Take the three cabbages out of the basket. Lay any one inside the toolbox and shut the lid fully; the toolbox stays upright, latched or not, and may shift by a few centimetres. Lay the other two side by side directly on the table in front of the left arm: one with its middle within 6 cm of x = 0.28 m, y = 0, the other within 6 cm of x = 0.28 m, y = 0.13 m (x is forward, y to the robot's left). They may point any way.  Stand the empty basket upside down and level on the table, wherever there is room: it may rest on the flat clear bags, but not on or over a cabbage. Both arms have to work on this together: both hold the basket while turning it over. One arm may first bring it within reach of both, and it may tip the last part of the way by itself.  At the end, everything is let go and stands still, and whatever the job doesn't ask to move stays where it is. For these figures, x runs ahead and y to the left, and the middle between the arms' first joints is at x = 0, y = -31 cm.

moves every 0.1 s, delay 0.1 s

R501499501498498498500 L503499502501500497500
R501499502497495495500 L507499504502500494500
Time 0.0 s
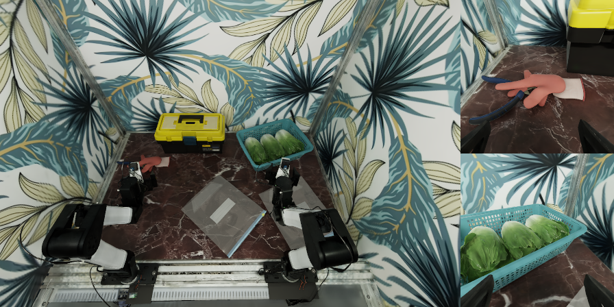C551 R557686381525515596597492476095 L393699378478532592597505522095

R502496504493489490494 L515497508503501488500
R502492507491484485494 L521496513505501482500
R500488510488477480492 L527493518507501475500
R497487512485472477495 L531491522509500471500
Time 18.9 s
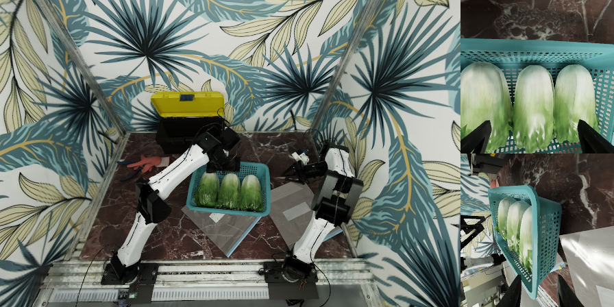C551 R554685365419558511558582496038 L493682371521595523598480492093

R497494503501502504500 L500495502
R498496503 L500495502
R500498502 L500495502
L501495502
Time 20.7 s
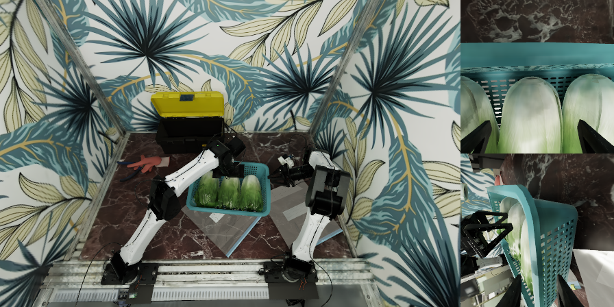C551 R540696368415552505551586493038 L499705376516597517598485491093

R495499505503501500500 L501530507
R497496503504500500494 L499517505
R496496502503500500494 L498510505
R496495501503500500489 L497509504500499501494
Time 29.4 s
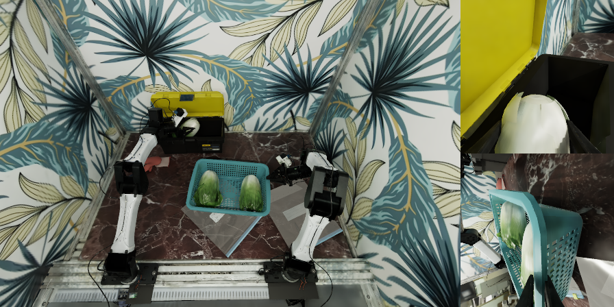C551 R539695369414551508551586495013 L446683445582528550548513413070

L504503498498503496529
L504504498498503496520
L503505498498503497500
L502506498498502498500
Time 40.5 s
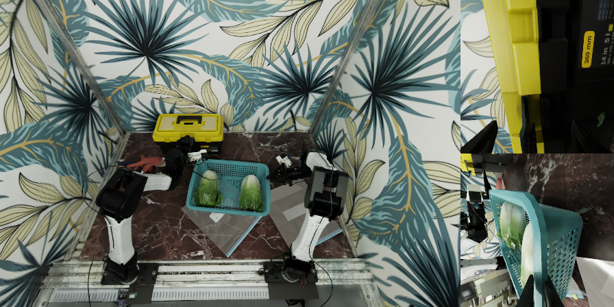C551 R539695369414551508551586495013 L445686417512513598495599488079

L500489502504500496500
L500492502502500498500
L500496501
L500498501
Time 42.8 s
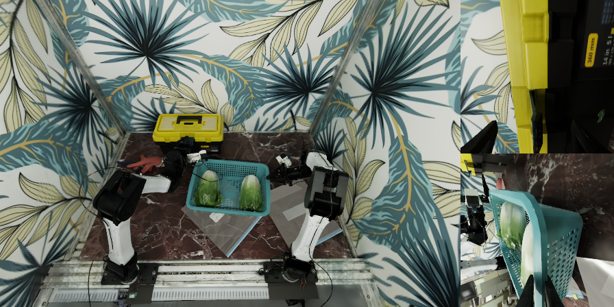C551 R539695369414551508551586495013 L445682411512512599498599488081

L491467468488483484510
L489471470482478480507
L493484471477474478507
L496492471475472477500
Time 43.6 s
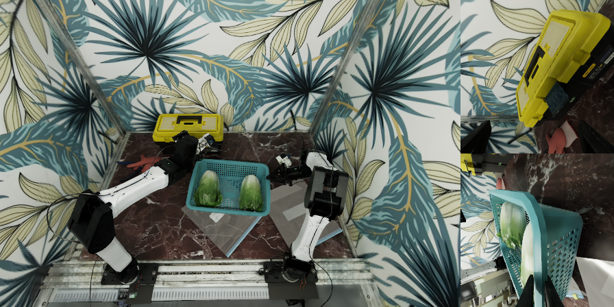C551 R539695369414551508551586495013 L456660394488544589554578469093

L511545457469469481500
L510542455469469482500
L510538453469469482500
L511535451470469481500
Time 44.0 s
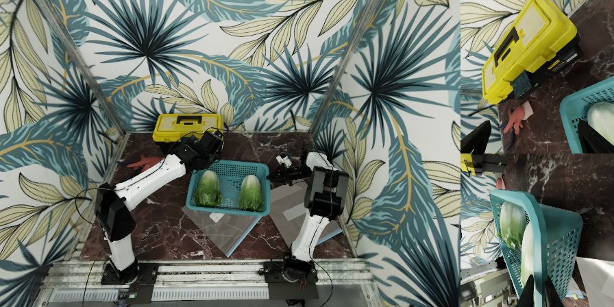C551 R539695369414551508551586495013 L465665387482565574576557469093

L511537451470471482500
L511539451470473483500
L509539456473476487500
L508537460476479489500
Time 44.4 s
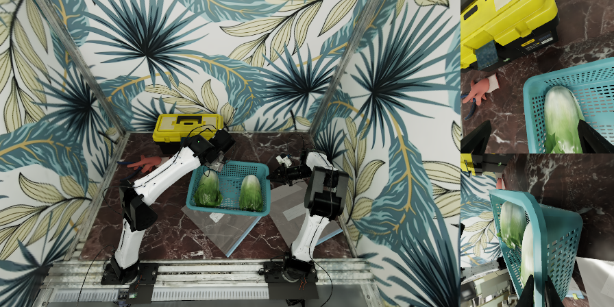C551 R539695369414551508551586495013 L474672376485585551594528481093

L506532467480483492500
L504527472483486494500
L503521479487490497500
L501518484490493499500
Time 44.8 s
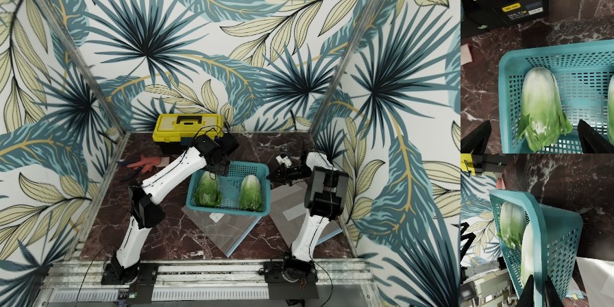C551 R539695369414551508551586495013 L477677371489591540598517490093

L498516487492496501500
L496514490493497503500
L495513492494498504500
L494513493495499505500
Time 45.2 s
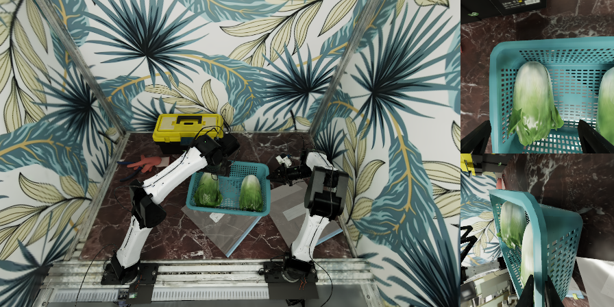C551 R539695369414551508551586495013 L478677369491593537599513492093

L494513494495500505500
L494512494495500505500
L494512494495500505500
L495510495496500504500
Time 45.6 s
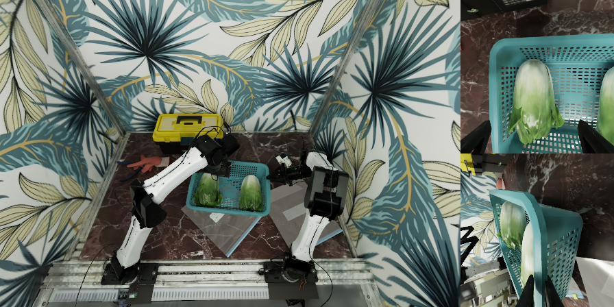C551 R539695369414551508551586495013 L477679368489593534599515492093

L497506497498500503500
L498502498
hold
hold
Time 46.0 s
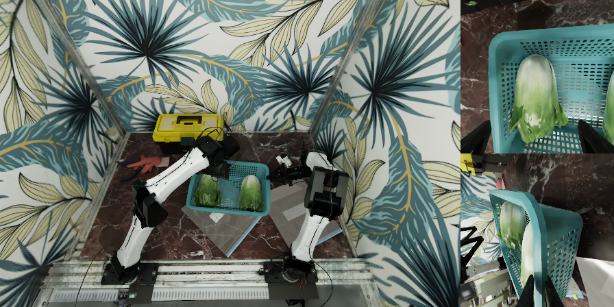C551 R539695369414551508551586495013 L477680367487594533598517492093

hold
hold
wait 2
L497511504500501500500
L495523508500502500500
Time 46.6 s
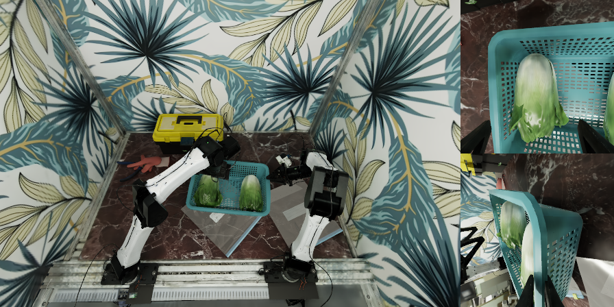C551 R539695369414551508551586495013 L476685366484594530598519491093

L494532512501503499500
L497525518504504495500
L500510522507504491500
L503508525508503490500
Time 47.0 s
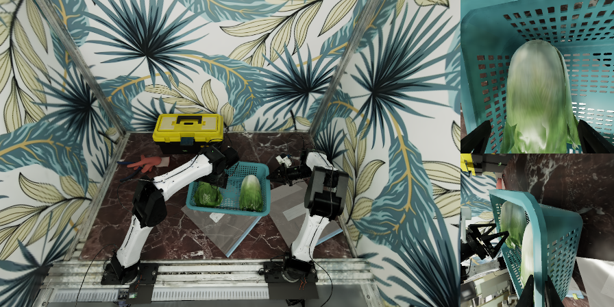C551 R539695369414551508551586495013 L472700367479594526596524489093

L505511526508503490500
L505516525507502491500
L504519524506502492500
L503513521505502494500
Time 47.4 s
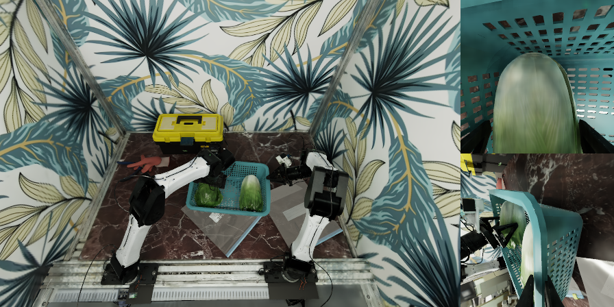C551 R539695369414551508551586495013 L472708372485594530597519488093

L501509517504502496500
L501503513503502497500
L500502510502501498500
L499500508501501498494
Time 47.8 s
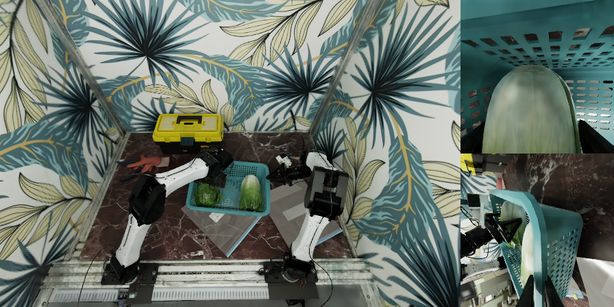C551 R539695369414551508551586495013 L473710374487594532598517488093

L499499507501501499494
L499499506501501499489
L499499506501501499489
L500494505501501499489
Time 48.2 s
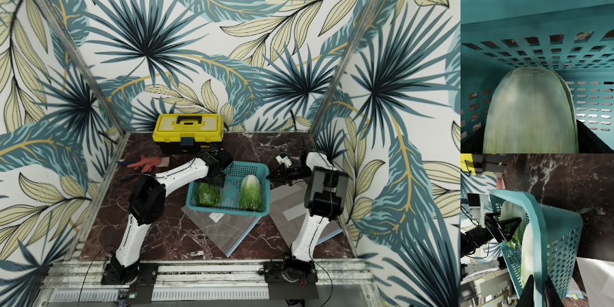C551 R539695369414551508551586495013 L472710375487594531598518488079

L501490504501500499489
L505467504501500499489
L509445504501500499489
L510425504504501496489
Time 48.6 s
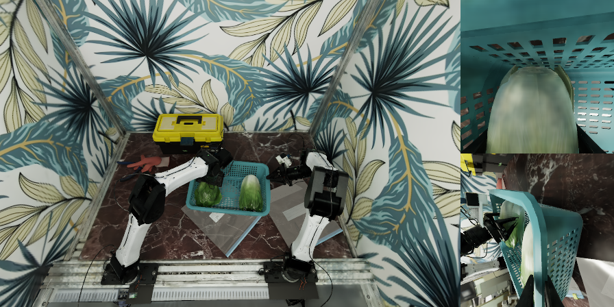C551 R539695369414551508551586495013 L473705376487594531598518487071

L507418499506502495489
L501420493508503495489
L498417491510505494494
L496420492511505493494
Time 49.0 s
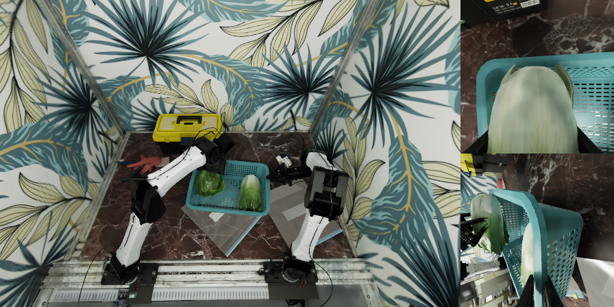C551 R539695369414551508551586495013 L475685379493592537598513487069

L497420493512505492494
L499438494511503494504
L499457493508502496500
L498473493505501498500
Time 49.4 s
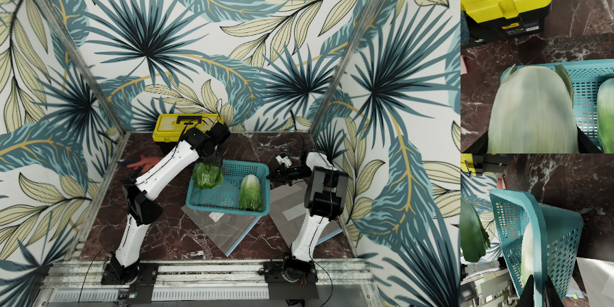C551 R539695369414551508551586495013 L475671378498590544598509485069

L499478494504501498500
L499477496505501498500
L500476497505501497500
L500477498505501497500
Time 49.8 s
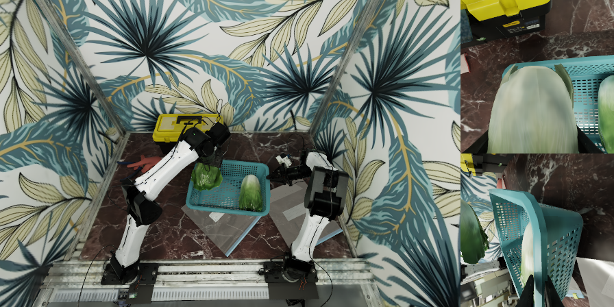C551 R539695369414551508551586495013 L475670377498590544598510484069

L500479499505500497500
L499486499504500498500
L499496500
L501503501
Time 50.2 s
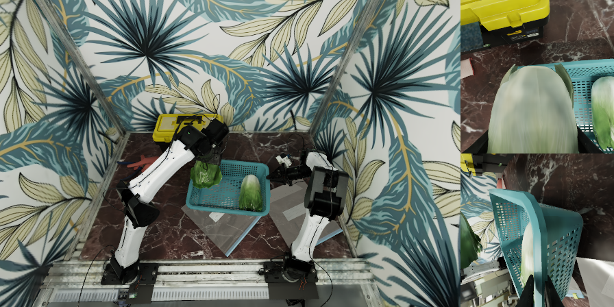C551 R539695369414551508551586495013 L474663376501588548598508484069

L502508502
L502509502
L502509502
L502509502
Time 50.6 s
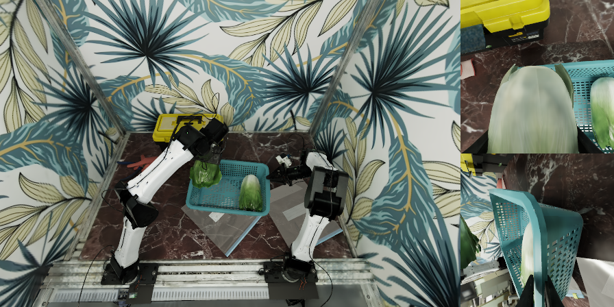C551 R539695369414551508551586495013 L474663376501588548598508484069

L502507501
L501506501
L501505501
L501504501
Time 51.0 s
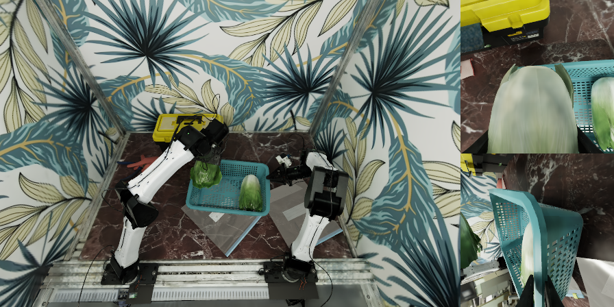C551 R539695369414551508551586495013 L474664376501588548598508484069

L501502501
L501502501
hold
hold
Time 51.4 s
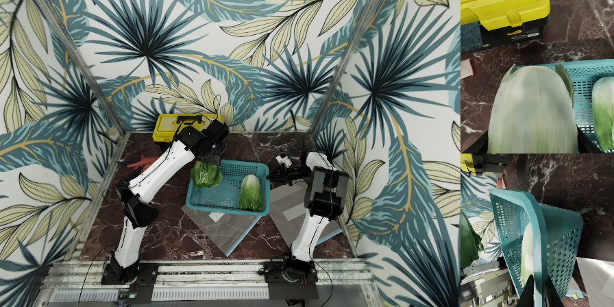C551 R539695369414551508551586495013 L475666377500588547598509484069

L500497500
L500497500
L500497499
hold
